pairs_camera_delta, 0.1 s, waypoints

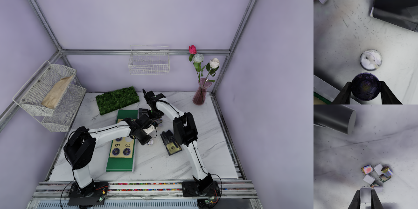R -11 99 997, -5 51 86, 94 -27 22, 15. L -71 220 897, 22 47 85, 60 62 -50, 43. Camera 897, 0 -63 -77

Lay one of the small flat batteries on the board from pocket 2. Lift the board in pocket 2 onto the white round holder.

R: position x=+2 y=-2 z=+1 rotation rx=+0.1 ry=+0.2 rz=+0.1 grip=-4 | L: position x=+27 y=-6 z=+10 rotation rx=+2.2 ry=+2.5 rz=-0.9 grip=-6
